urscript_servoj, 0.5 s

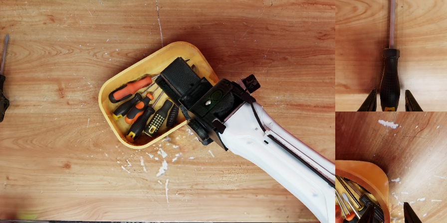R joints 46 107 76 -51 7 102, 277 -65 51, 18 -1 -98, -84 -53 -15, 40. L joints 18 91 48 -30 6 17, 300 386 22, 28 -1 -96, -1 -100 1, 39. Camera 159 4 757, 17 0 -99, 1 -100 0
servoj([0.8060, 1.8725, 1.3179, -0.8964, 0.1155, 1.7840]) # right
rq_move(147) # right
servoj([0.3164, 1.5914, 0.8327, -0.5281, 0.1004, 0.2956]) # left
rq_move(148) # left

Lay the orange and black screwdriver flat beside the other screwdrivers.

servoj([0.8082, 1.8564, 1.3344, -0.9174, 0.1009, 1.7800]) # right
rq_move(146) # right
servoj([0.3104, 1.5850, 0.8410, -0.5440, 0.0897, 0.2850]) # left
rq_move(147) # left
